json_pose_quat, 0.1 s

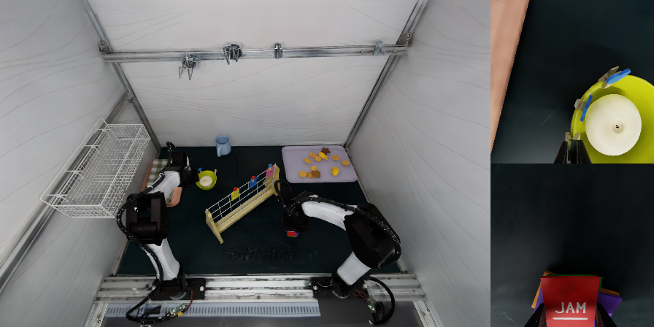R 221 -158 19, -1 0 -100, -17 -99 0, 35. L 461 309 86, 52 -5 -85, 20 -96 18, 7. Camera -121 33 895, 64 1 -77, -1 -100 -2
{"right": {"position": [0.221, -0.158, 0.019], "rotation": [0.001, 0.997, -0.083, -0.004], "gripper": 0.035}, "left": {"position": [0.461, 0.309, 0.086], "rotation": [0.060, 0.955, 0.123, 0.264], "gripper": 0.007}}

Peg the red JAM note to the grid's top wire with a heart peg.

{"right": {"rotation": [0.000, 0.997, -0.083, -0.003], "gripper": 0.025}, "left": {"position": [0.461, 0.309, 0.088], "gripper": 0.000}}
